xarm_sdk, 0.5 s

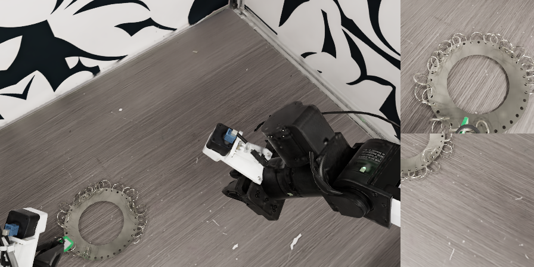R 313 -198 156, 56 33 -76, 50 -87 -1, 30. L 406 90 112, 44 -64 -63, -82 -57 1, 17. Camera 136 -4 753, 41 -30 -86, -59 -81 0
right.set_servo_cartesian([313.5, -197.9, 155.9, -179.0, -40.5, 29.3])
right.set_gripper_position(272)
left.set_servo_cartesian([406.0, 90.4, 112.2, 178.7, -50.8, -54.2])
left.set_gripper_position(157)

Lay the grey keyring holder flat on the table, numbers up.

right.set_servo_cartesian([324.3, -195.5, 170.3, -180.1, -43.5, 30.0])
right.set_gripper_position(276)
left.set_gripper_position(116)
